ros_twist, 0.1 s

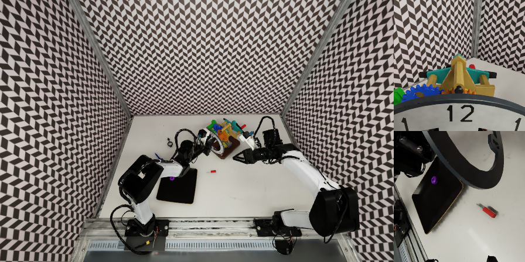R 274 -128 183, 17 83 -53, 55 -53 -65, 37. L 383 -14 200, 67 -74 0, -74 -67 2, 23. Camera -120 56 881, 63 1 -78, 0 -100 -2

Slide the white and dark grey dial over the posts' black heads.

right_twist: {linear: {x: 0.027, y: -0.004, z: -0.022}, angular: {x: -0.20, y: -0.67, z: 0.16}}
right_gripper: {position: 0.037}
left_twist: {linear: {x: 0.000, y: 0.000, z: 0.000}, angular: {x: 0.00, y: 0.00, z: 0.00}}
left_gripper: {position: 0.000}
